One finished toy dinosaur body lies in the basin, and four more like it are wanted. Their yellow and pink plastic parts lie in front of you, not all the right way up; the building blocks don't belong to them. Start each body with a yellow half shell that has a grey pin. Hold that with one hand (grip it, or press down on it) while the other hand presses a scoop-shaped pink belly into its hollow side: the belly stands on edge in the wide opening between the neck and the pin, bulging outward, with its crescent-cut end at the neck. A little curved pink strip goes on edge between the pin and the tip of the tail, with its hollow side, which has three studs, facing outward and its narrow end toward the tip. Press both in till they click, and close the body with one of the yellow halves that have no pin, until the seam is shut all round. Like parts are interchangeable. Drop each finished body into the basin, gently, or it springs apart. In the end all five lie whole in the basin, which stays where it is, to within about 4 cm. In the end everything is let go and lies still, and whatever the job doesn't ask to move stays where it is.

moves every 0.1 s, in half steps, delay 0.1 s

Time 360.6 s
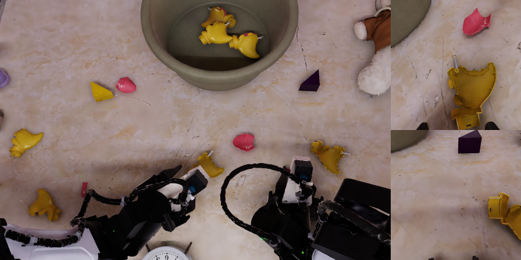C567 R543706314513538591599497487031 L487698309548554569560537429046

hold
hold
R500500500500500500514
R500500500500500500513
R498500500500500500509
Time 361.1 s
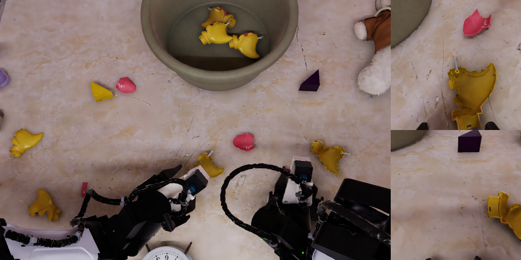C567 R543706314514538591599496486039 L487698309549554569560537429046

R492498502
R492498502
R492498502
R505500495493498489500
R519502485484498477500
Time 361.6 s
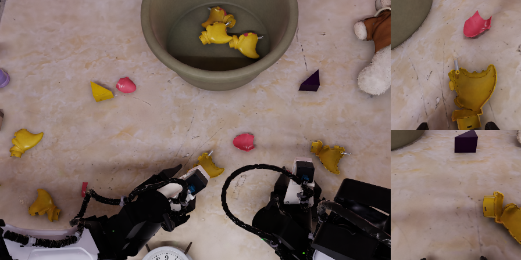C567 R544706314515538591599496486043 L487698309549553569560536429046

R519486485484498477500
R516470488487498483500
R509456494493498487500
R502444500498500492500
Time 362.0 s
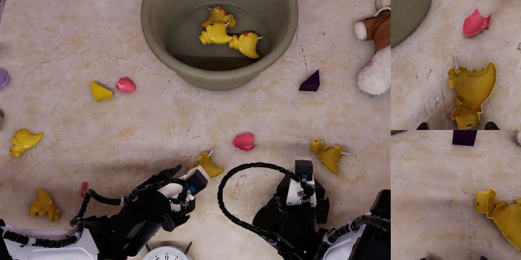C567 R546706311516545588598486489043 L487698309548554569560537429046

R493436506500498494500
R486430512503498495500
R484430512500496494500
R486430512498494492500
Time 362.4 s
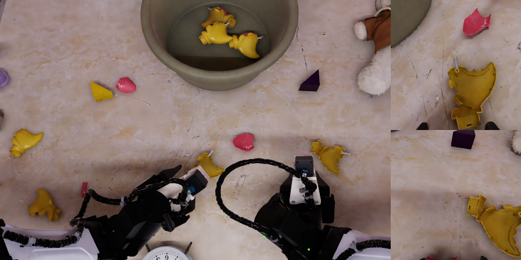C567 R547700310517550585598479493043 L487698309548554569560537429046

R486430512498492490500
R486428510495490489500
R486428510492488485500
R486424512492488485500
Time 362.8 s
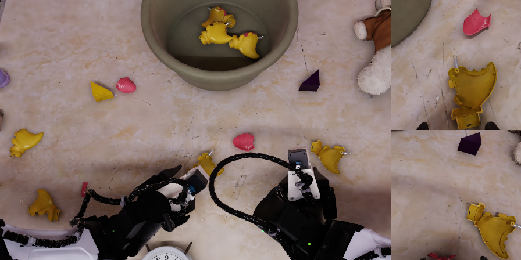C567 R545694310516555582596471501043 L487698309548554569560537429046

R486422512489486482500
R486422510487484481500
R484422508483480480500
R484422508481476480500
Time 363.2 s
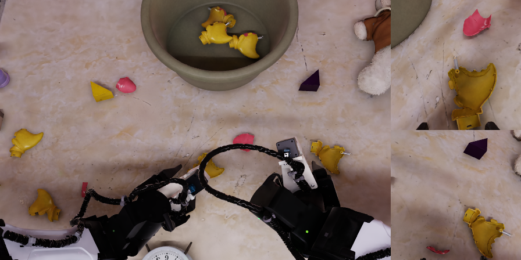C567 R543687309516563576591461513043 L487698309548554569560537429046

R481422507476472477500
R479424505474468478500
R474426504469464475500
R476436502465460474500
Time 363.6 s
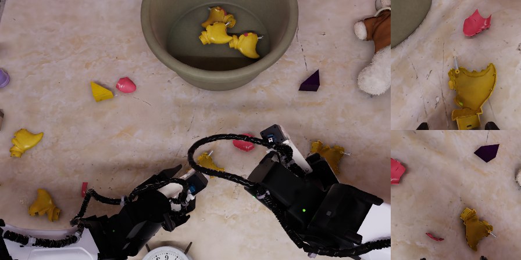C567 R540678309515574566582454533043 L487698309548554569560537429046

R471442501458454473500
R469444500454448474500
R459450502450440480500
R453456503445434485500
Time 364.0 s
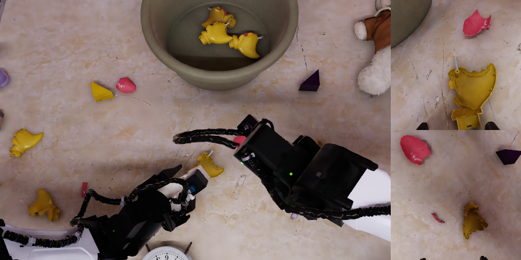C567 R535672309515587547565456562043 L487698309548554569560537429046

R443470519445428495500
R433480529447424503500
R424506558460422512500
R417526581470422520500
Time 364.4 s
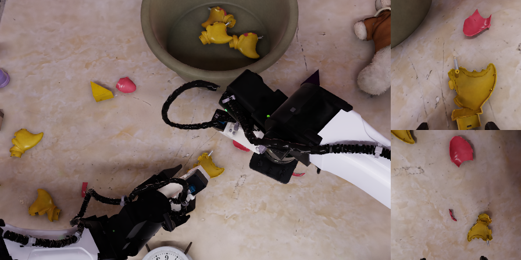C567 R527672313509598520540478589043 L487698309548554569560537429046

R429564596484434518500
R439588608494444518500
R464600577499462511500
R480600552500476506500
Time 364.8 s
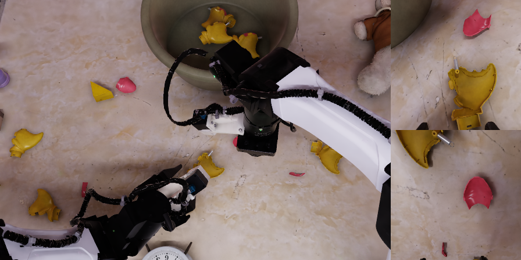C567 R521687322504600500514500599043 L487698309548554569560537429046

R486562536506486507500
R487536532508492506500
R485506537513494509500
R485494537515496509500
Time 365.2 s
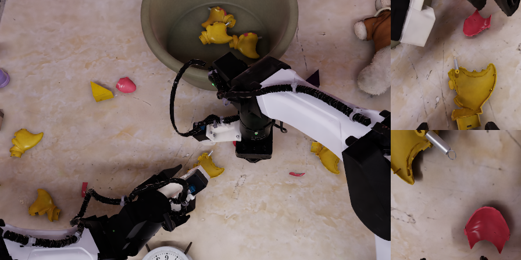C567 R521700323505600493507507600043 L487698309548554569560537429046

R486488534515498509500
R487488532514498507500
R487488532514498507500
R487488532514498507500
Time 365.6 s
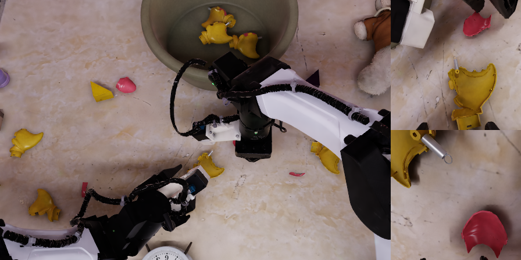C567 R520701324504600494506506600043 L487698309548554569560537429046

R489488530512498507500
R491488523511500503500
R494486518509500502500
R497488511506500500500
